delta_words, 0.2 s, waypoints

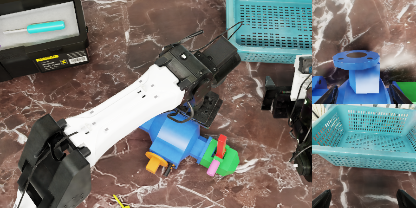R 290 767 396, 2 42 91, 100 -3 0, 93. L 62 765 333, 7 98 20, 87 3 -49, 75. Camera 857, -1 91 41, 100 1 0

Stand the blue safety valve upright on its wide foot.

R right 0 L right 3 down 30 away 6 tipnear 1 ccw 1 close 1
